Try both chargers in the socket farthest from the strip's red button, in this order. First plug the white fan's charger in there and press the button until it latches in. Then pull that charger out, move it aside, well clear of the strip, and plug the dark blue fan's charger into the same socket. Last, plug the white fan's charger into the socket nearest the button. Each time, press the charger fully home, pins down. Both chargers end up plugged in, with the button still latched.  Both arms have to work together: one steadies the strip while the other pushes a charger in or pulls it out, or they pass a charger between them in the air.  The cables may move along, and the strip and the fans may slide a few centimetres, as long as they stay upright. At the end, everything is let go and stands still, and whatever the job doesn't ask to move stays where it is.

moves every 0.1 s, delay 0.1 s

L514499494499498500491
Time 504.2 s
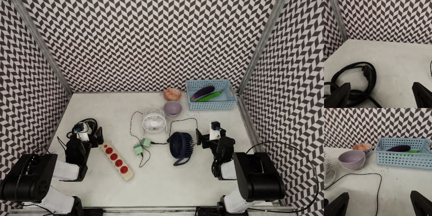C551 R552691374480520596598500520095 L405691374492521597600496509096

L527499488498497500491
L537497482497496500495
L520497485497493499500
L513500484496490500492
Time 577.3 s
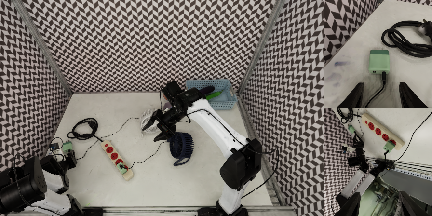C551 R483655342428567481568561458060 L374712351472549583594497534055

L497483508506502505500
L497487507505501503500
L497491505503500502500
L498496503
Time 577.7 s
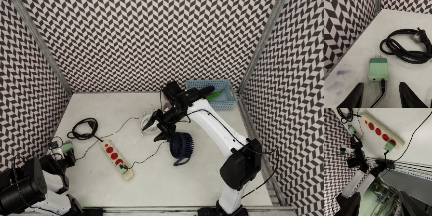C551 R483655342428567481568561458060 L373708352472543586595499531055

hold
hold
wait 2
L497509507
L495516513
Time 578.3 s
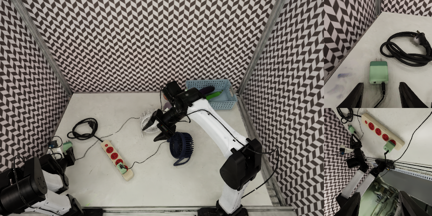C551 R483655342428567481568561458060 L373707353472542586595499531055

L494519515
L495514514
L495506514503499502500
L495505512503499501500
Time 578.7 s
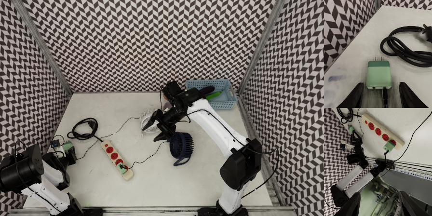C551 R483655342428567481568561458060 L371713357473544586595499530055

L497505508
L498506505
L499508504
L499511504
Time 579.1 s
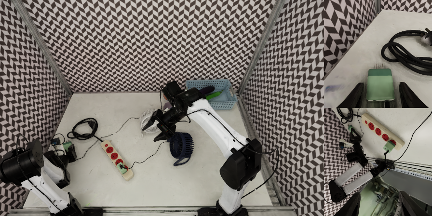C551 R483655342428567481568561458060 L370713361472541587595500530055

L500513504
L500512504
L501510502498498498500
L501508500498498498500
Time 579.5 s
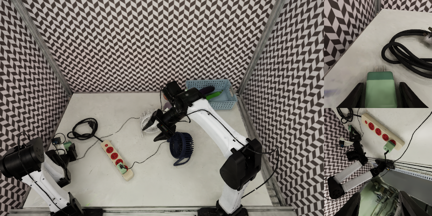C551 R483655342428567481568561458060 L369715363473541587595500530055

L501507498498498498500
L501508497498498498500
L502508497498499498500
L502508497498499498500
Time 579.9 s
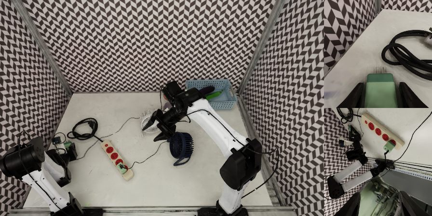C551 R483655342428567481568561458060 L369715363472541587595501530055

L502508497498499498500
L502506497
L501503498
L501502498
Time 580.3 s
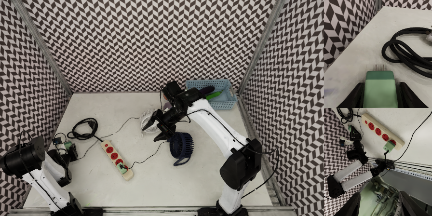C551 R483655342428567481568561458060 L369716363472542586595500531055

L501501499
L501501498
L501501499
hold
hold
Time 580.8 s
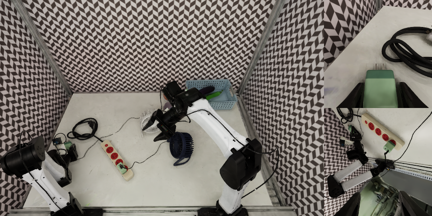C551 R483655342428567481568561458060 L369717363472542586595500532055

hold
L500501500500500500460
L500501500500500500460
L500501500500500500461
L500500500500500500461
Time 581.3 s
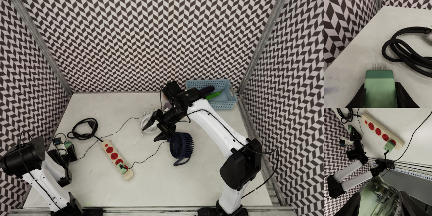C551 R483655342428567481568561458060 L369717363472542586595500532040

L500500500500500500461
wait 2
L508484498493504502490
L516468497486508504490
L523460496480512506490
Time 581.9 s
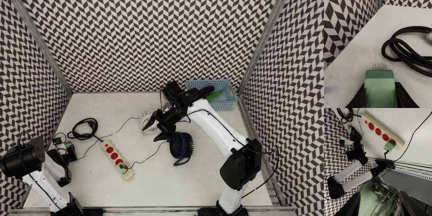C551 R483655342428567481568561458060 L370714363472544585595501531040

L526469494475514506490
L528499487466513504490
L530517479460512503490
L530518476461512504490
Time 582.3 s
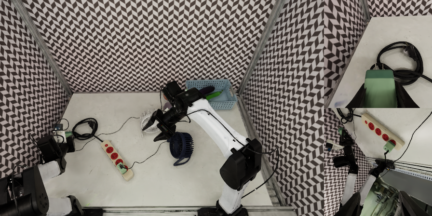C551 R483655342428567481568561458060 L378697366480552583598512516040

L527508478465513506490
L525500481469513507490
L524496482471513508490
L524495482472513508490
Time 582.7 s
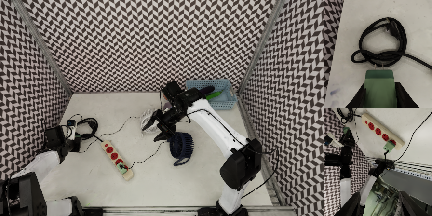C551 R483655342428567481568561458060 L387699363487575565598519497040

L523497481471513508490
L523499480471513509490
L522497480471513509490
L522495480471513509490
